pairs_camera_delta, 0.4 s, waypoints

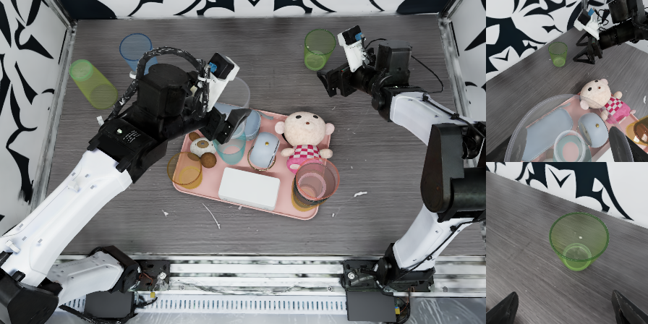R 237 -245 880, -45 -48 75, 84 -51 18, 89. L -25 -124 678, 64 -38 67, 67 70 -25, 82. Camera 873, -3 -31 -95

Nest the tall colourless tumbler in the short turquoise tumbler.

R: position x=-6 y=-35 z=-4 rotation rx=+4.1 ry=+1.1 rz=+3.1 grip=+1 | L: position x=-7 y=+12 z=-4 rotation rx=+2.0 ry=+1.5 rz=+0.0 grip=-7
